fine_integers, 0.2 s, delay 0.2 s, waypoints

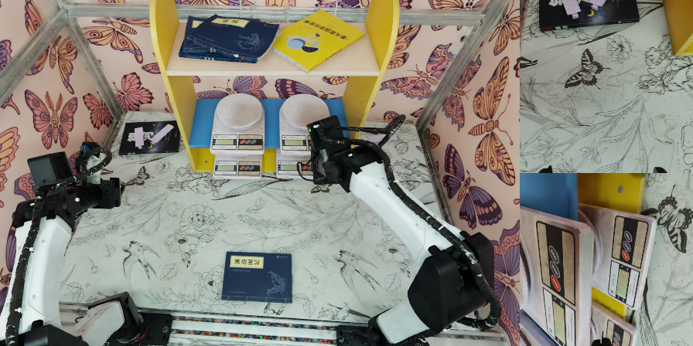R 398 -155 201, 65 0 -76, -76 -9 -65, 0. L 289 374 200, 69 0 -72, 1 -100 0, 60. Camera -98 -27 848, 57 4 -82, 6 -100 -1
39783,-15467,20119,-19029,17327,-6989,0,28874,37439,19972,-29135,-139,-11728,6010

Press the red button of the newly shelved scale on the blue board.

39767,-15136,23407,-17826,16955,-7463,0,28897,37444,20031,-29126,-87,-11715,6041
